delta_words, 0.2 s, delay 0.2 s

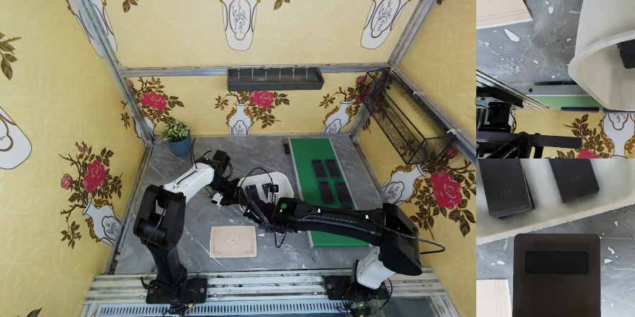R 111 747 337, 5 87 49, 100 -2 -6, 47. L 15 736 389, 68 70 -20, 24 4 97, 3. Camera 871, -1 77 64, 100 2 0

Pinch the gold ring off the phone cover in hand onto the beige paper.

R right 72 down 8 away 7 ccw 2 close 43 L left 46 down 9 near 28 tipaway 4 cw 1 tipleft 5 close 3
